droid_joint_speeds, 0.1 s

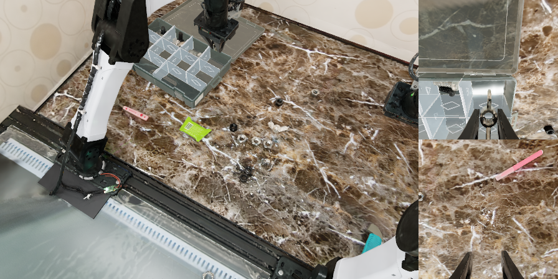R joints 2 99 84 -50 1 0, 416 -303 147, 41 0 -91, 1 -100 0, 31. L joints -15 131 124 -79 -1 -9, 448 177 97, 7 0 -100, -12 -99 -1, 19. Camera -93 -93 696, 40 22 -89, 48 -88 0

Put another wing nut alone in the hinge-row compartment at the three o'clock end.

[0.00, 0.00, 0.00, 0.00, 0.00, 0.00, 0.66, -0.01, 0.01, 0.02, -0.01, -0.02, 0.02, 0.93]
